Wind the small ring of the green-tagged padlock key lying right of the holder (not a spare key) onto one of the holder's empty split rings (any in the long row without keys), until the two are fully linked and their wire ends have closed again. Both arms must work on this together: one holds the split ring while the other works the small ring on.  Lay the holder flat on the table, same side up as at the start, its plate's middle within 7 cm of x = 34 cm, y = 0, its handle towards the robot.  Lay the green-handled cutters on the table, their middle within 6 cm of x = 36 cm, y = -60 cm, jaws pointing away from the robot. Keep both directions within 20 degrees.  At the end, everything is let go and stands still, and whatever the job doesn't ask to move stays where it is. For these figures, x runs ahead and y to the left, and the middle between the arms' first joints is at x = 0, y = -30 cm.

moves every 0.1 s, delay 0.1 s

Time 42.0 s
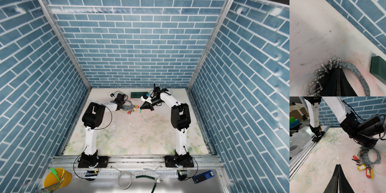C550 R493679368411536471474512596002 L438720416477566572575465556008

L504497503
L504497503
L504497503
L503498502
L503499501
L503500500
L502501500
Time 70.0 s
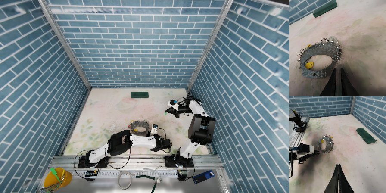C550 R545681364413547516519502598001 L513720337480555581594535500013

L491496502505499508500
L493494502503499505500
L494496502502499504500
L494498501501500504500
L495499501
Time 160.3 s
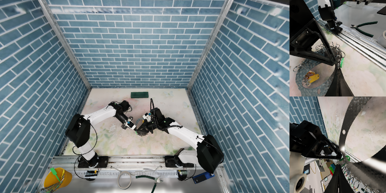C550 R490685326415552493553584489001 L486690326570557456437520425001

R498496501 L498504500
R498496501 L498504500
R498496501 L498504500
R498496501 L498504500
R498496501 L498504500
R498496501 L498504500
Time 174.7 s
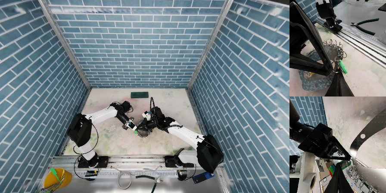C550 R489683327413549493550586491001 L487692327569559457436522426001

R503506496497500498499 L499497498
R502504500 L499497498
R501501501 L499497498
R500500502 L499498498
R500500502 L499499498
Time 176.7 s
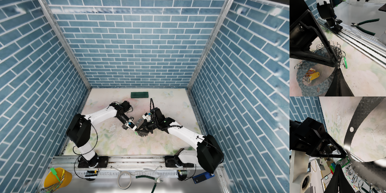C550 R490684326414551491551585489001 L487692327569559457436521426001

hold
hold
hold
hold
hold
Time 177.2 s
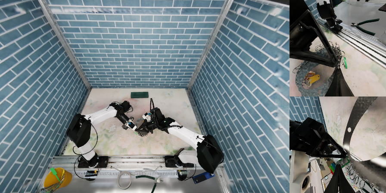C550 R490684326414551491551585489001 L487692327569559457436521426001

hold
hold
hold
hold
hold
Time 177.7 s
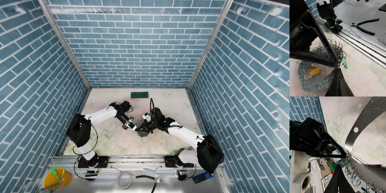C550 R490684326414551491551585489001 L487692327569559457436521426001

hold
hold
hold
hold
hold
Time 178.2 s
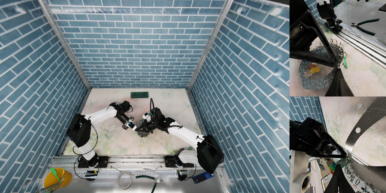C550 R490684326414551491551585489001 L487691327569559457436521426001

hold
hold
hold
hold
hold
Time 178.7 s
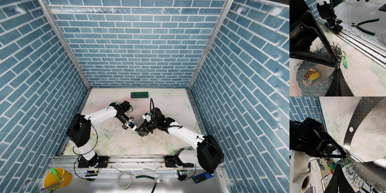C550 R490684326414551491551585489001 L487691327569559457436521426001

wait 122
R499501501498495500499 L500501499
R499502501495490500499 L501501499
R498502502493485500499 L501501498
R498498501493483501499
R499496496493481502499 L500500498498500501499
R500496493492480503499 L500500497
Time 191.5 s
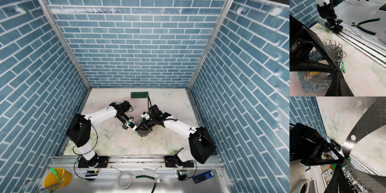C550 R489687329418552477555583490001 L487692327569559458436522426001

R500496493491480503499 L500500497
R501496493491480503499 L501499497
R502496492495488503499 L502498496
R503496492498495503499 L503498496497500499499
R504496492501501502499 L504497495497500499499
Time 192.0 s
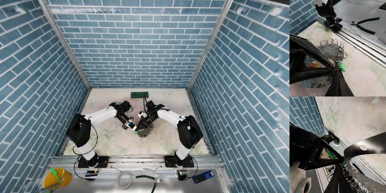C550 R488688329423549459556583494001 L487692327568561458436520426001

R504496493502504502499 L504497495497500499499
R503495495503506502499 L503497496497500499499
R503495497503508501499 L502497497497500498499
R502496499502506500499 L502498499
R501497500500504499499 L501498499
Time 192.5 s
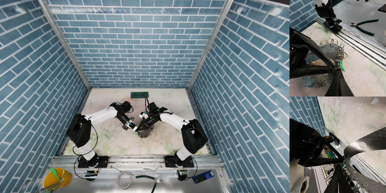C550 R490687327420549466553585495001 L487692326567560457436519426001

R500499500499502498499 L501499499
hold
hold
hold
hold
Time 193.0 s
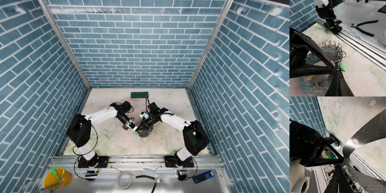C550 R489687328419549467554584493001 L488691326568559456436519426001

hold
hold
hold
hold
hold
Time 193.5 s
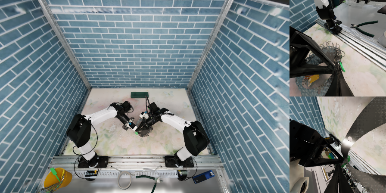C550 R490687327420550467554584493001 L488691325568558456436519426001

hold
hold
hold
hold
hold
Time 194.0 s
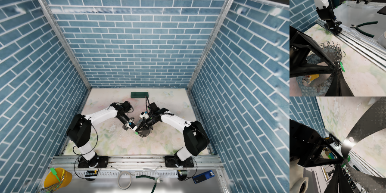C550 R490687327420550467555583493001 L488691325568558456436519426001

hold
hold
hold
hold
hold
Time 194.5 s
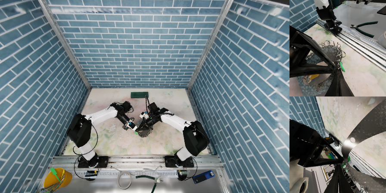C550 R490687327420550467555583493001 L488691325568558455436519426001

hold
hold
hold
hold
hold
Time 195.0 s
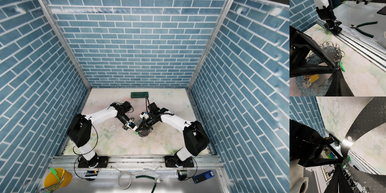C550 R490687327420550467555583493001 L488691325568558455436518426001

hold
hold
hold
hold
hold
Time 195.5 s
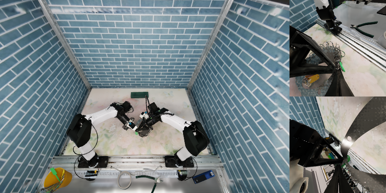C550 R490687327420550467555583493001 L488691325568558455436518426001

hold
hold
hold
hold
hold
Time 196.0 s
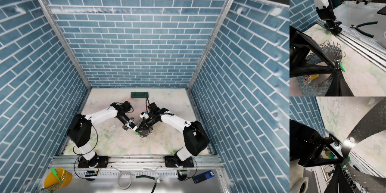C550 R490687327420550467555583493001 L488691325568558455436518426001

hold
hold
hold
hold
hold
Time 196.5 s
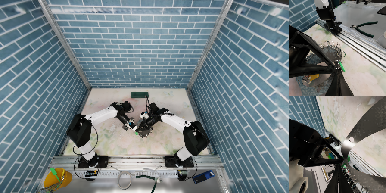C550 R490687327420550467555583493001 L488691325568558455436518426001

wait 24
R500499499500502499499
R500499498499503498499
R500499497498504496499
R501501496498505495499
R502505496498504495499
R503507498499503495499
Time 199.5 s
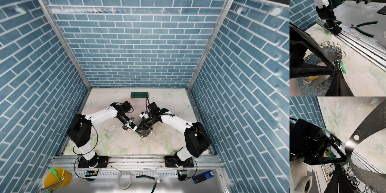C550 R489685327419550469554584492001 L488691325568558455436518426001

R504510498499503495499
R505512497498502495499
R505512497498502495499
R505511497499501496499
R504509497499501497499
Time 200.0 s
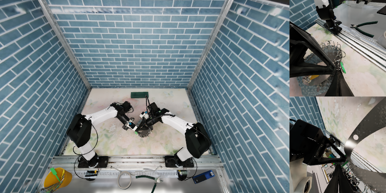C550 R489685327419551470555583491001 L488691325568558455436518426001

R504509497499501497499
R503508497499501497499
R503506498500501497499
R502505498
R502503499
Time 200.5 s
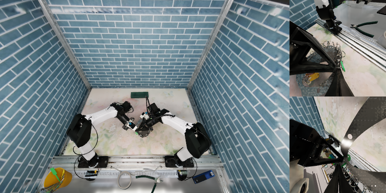C550 R490687327420552470557582490001 L488691325568558455436518426001

R501502499
R501502499
R501502499
R501502499
R501502499
R501502499
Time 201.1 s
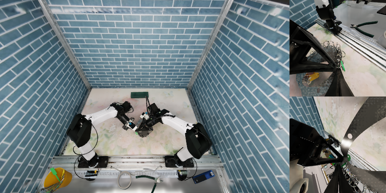C550 R490687326420552470557582491001 L488692325568558455436518426001

R501502499
R501502499
R501502499
hold
hold
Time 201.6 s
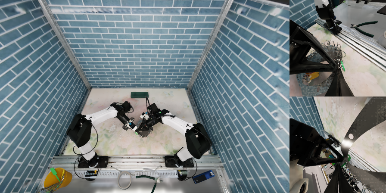C550 R490687326420552470557582491001 L488692325568558455435518426001

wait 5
R501502500
R501503499499499500499
R501503499
R501503499
R501504499
R501504499
R501504499
R501503500
R501503500
R501503500
R501503499
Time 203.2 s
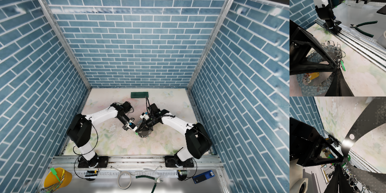C550 R490687326420552469557582492001 L488692325568558455435518426001

R501503499
R501503500
R501503500
R501502500
R501502500 L501498501
R501502500 L501498501
R501502500 L501498501
L501498500
L501498501
L501498500
L501498500
R501501502 L500498500
R501501503501502499499 L500498500
R502501505502504498499 L500497500
R502501506502505498499 L500497500
R503500505503506498499 L500497500
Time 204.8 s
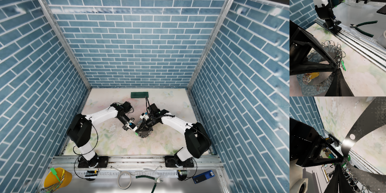C550 R490688326420551469556582490001 L488692325567559455435518426001

R503499506504506498499 L500497499
R503499507505507497499 L500497498499500500499
R502499509505507497499 L499498498
R502499509506507497499 L498498497
R502499509506507497499 L498499496
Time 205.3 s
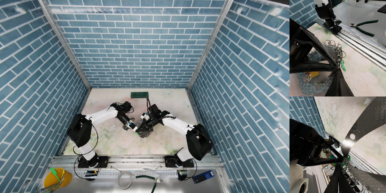C550 R490688326419551473556582489001 L488692325568559456435519426001

R502499509506507497499 L498499496
R501499508505506497499 L498499496
R501499508505505497499 L497499495497500502499
R501499508505504498499 L497499495497500502499
R502499508505504498499 L497499495497500502499
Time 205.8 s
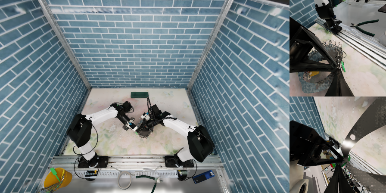C550 R490688327419553476556582489001 L488692325568559456435519426001

R501499507504503498499 L497499495497500502499
R501499507503503499499 L497499495497500501499
R501499506503502499499 L497499496
R501499506503502499499 L497499495
R501499505502502500499 L498499496
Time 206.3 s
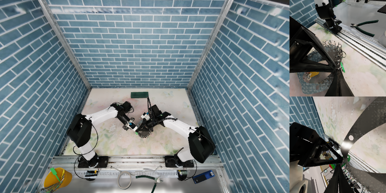C550 R490688327419555478558581489001 L488692325568559456436518426001

R501497504 L499499497
R500497504 L499499497
R500497505 L499499497
R500498505 L499500497
R500498505 L499500497
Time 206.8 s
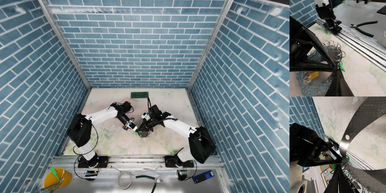C550 R490688327419555478558581489001 L488692325568558455436518426001

R500498505 L499500497
R500498505 L499500497
R500498505 L499500497
R500498505 L499500497
R500498505 L499500497
R500498505 L499500497
